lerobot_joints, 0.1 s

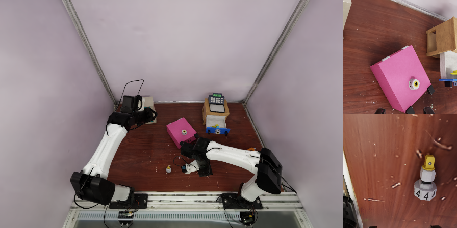R joints 61 93 71 -79 6 -36, 133 -110 95, -4 -23 -97, 99 9 -6, 45. L joints -12 80 85 -47 19 -30, 368 174 289, 61 -46 -65, -4 -83 55, 35. Camera -112 59 873, 64 1 -77, 0 -100 -2
{"right_j1.pos": 61.1, "right_j2.pos": 93.4, "right_j3.pos": 70.8, "right_j4.pos": -79.2, "right_j5.pos": 5.8, "right_j6.pos": -35.9, "right_grip.pos": 47, "left_j1.pos": -11.6, "left_j2.pos": 80.1, "left_j3.pos": 84.9, "left_j4.pos": -47.1, "left_j5.pos": 18.7, "left_j6.pos": -29.5, "left_grip.pos": 36}

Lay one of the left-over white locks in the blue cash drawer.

{"right_j1.pos": 58.6, "right_j2.pos": 94.9, "right_j3.pos": 69.4, "right_j4.pos": -71.0, "right_j5.pos": 7.0, "right_j6.pos": -38.2, "right_grip.pos": 48, "left_j1.pos": -11.6, "left_j2.pos": 80.1, "left_j3.pos": 84.9, "left_j4.pos": -47.1, "left_j5.pos": 18.7, "left_j6.pos": -29.5, "left_grip.pos": 37}
